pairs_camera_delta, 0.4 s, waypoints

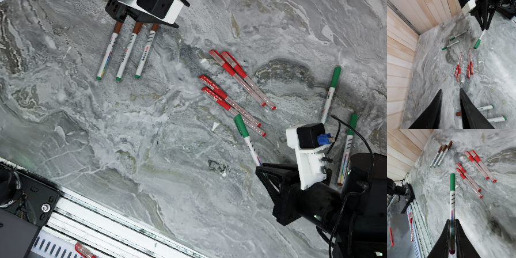R 119 70 648, -60 -37 71, 80 -23 56, 9. L -27 -177 593, 77 31 55, -50 83 24, 29. Camera 746, 0 -14 -99

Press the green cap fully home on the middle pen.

R: position x=+34 y=+0 z=+11 rotation rx=-0.5 ry=+8.8 rz=+8.5 grip=-9 | L: position x=-9 y=-52 z=+1 rotation rx=-4.8 ry=-3.8 rz=-7.4 grip=+1
